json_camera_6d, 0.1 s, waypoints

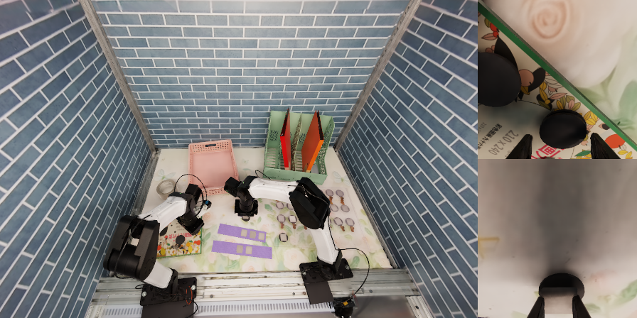R 32 267 920, 0 66 75, 100 4 -4, 24. L -204 309 866, -1 66 75, 78 47 -41, 49. Camera 891, 1 -66 -75
{"right": {"position": [0.032, 0.267, 0.920], "rotation": [0.057, -0.748, 0.661, 0.998, 0.044, -0.037], "gripper": 0.024}, "left": {"position": [-0.204, 0.309, 0.866], "rotation": [0.624, -0.582, 0.522, 0.781, 0.474, -0.406], "gripper": 0.049}}

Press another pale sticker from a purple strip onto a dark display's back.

{"right": {"position": [0.033, 0.273, 0.923], "rotation": [0.057, -0.742, 0.668, 0.998, 0.044, -0.036], "gripper": 0.018}, "left": {"position": [-0.206, 0.319, 0.868], "rotation": [0.621, -0.578, 0.530, 0.784, 0.462, -0.414], "gripper": 0.050}}
